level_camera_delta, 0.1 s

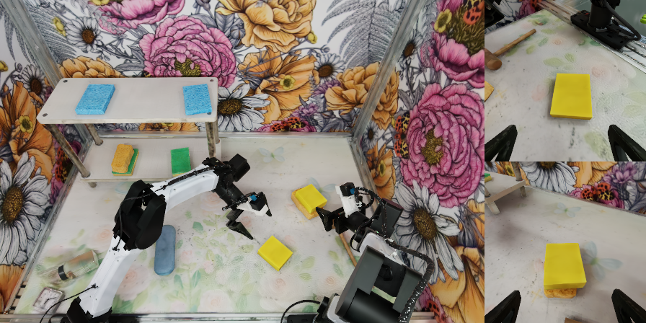R 288 759 464, -41 41 81, 89 -2 46, 93. L 62 787 407, 68 54 -50, -62 6 -78, 93. Camera 880, 1 77 64, 100 -1 0

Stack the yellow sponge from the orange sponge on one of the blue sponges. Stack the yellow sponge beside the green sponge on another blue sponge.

R499499497503494502501 L508502482492507500501
